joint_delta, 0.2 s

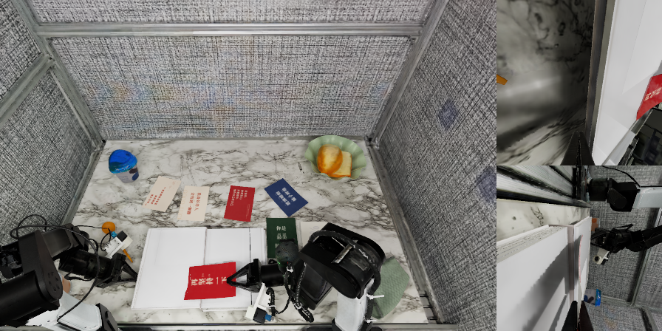R joints 42 106 11 76 -48 -103, 142 -4 68, -4 97 -23, -1 23 97, 1. L joints 29 90 37 -61 36 34, 161 279 38, -1 -68 -73, 4 -73 68, 0. Camera -124 -53 888, 64 0 -77, 0 -100 0

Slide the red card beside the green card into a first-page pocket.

R475489487502461492499 L501497500530476496500
